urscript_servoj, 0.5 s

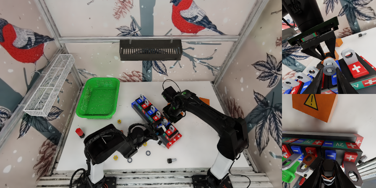R joints 34 102 91 -68 -1 87, 311 -98 143, 13 12 -98, -80 -58 -17, 26. L joints -51 107 30 77 3 34, 279 -55 141, 59 -81 -2, -69 -49 -54, 29. Camera -111 72 887, 64 -1 -77, -2 -100 0
servoj([0.5925, 1.7880, 1.5906, -1.1810, -0.0261, 1.5121]) # right
rq_move(181) # right
servoj([-0.8842, 1.8651, 0.5252, 1.3401, 0.0519, 0.5887]) # left
rq_move(173) # left

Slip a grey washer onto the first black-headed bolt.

servoj([0.5929, 1.7951, 1.5959, -1.1838, -0.0427, 1.5107]) # right
rq_move(255) # right
servoj([-0.8883, 1.8906, 0.5718, 1.3098, 0.0470, 0.6281]) # left
rq_move(255) # left
